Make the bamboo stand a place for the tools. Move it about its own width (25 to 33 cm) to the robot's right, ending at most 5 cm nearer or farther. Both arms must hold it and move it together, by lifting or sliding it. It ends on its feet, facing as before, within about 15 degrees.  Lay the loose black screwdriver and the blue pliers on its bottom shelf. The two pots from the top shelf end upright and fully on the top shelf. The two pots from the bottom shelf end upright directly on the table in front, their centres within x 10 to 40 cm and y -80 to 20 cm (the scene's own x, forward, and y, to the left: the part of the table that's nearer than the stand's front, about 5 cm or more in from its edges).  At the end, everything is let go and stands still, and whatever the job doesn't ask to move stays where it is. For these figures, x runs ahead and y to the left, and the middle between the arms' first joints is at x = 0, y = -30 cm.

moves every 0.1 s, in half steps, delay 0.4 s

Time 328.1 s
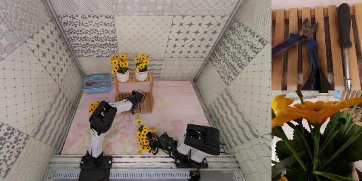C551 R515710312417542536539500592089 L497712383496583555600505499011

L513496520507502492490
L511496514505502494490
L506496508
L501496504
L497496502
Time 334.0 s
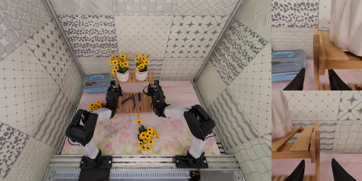C551 R534662401495502600600501505053 L463663400495502600600501505047

R499506511 L499494498
R498502507 L499496498
hold
hold
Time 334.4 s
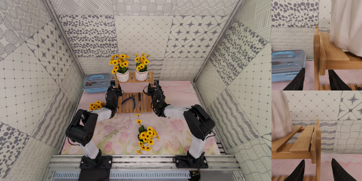C551 R534663402495502600600501505053 L463663400495502600600501505047

hold
hold
hold
R501502502500502500460 L499502498500500500460
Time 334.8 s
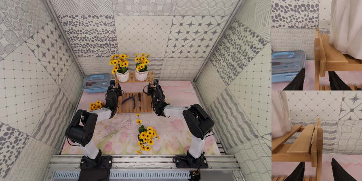C551 R534663403494502600600500506053 L463662400495501600600501505047

R501502502500502500460 L499502498500500500460
R502500499500502500467 L499502498500500500474
R502498499501502502487
hold
hold
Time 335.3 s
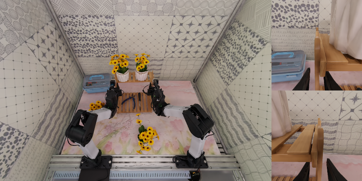C551 R534663403494503600600499506014 L463662400495501600600501505005

hold
R499490498 L499494498
R499482498 L500486500
R499466498 L500470500
R499450498 L500456500
R499440498 L500444500
R502430496 L503434500
R505432494507500499496 L504436502508500501496
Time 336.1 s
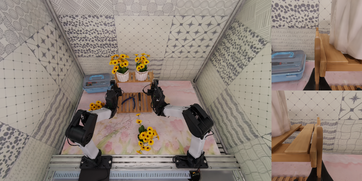C551 R534663404495503600600500505005 L463662400495502600600500505005

R507434492510500500496 L504436502511502501496
R507434492510500500496 L504438502514502502496
R505434491510500500496 L504438502514502502496
R505434491513500500496 L507438502516502501496
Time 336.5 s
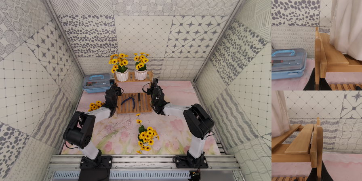C551 R533663404494507600600500506005 L462661400494508600600500506005

R507434492513500500496 L507438502516502501496
R507436492513500500496 L505438504517500502496
R505438494513500500496 L501440504518500501496
R508442497514500502496 L505442504518500501496
